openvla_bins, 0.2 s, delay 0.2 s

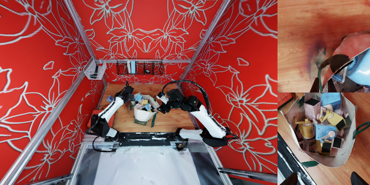R 182 112 647, -47 24 85, 65 -56 51, 77. L -90 57 837, 9 8 99, 99 7 -9, 12. Camera 879, 1 -64 -77

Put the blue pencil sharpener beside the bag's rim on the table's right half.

128 128 128 128 127 127 216 128 128 128 128 129 129 0
